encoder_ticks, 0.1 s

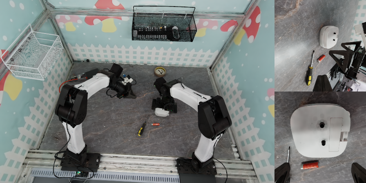R joints 30 106 77 -61 0 36, 291 -135 74, -1 0 -100, -11 -99 0, 94. L joints -21 110 82 -45 47 -24, 343 44 135, -7 -75 -66, -3 -66 75, 2. Camera -130 19 875, 57 1 -82, 5 -100 2
2393,3255,2921,1357,2045,2461,94,1804,3298,2985,1532,2577,1774,2

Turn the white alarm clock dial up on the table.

2391,3270,2875,1414,2044,2454,94,1804,3298,2985,1532,2577,1774,4
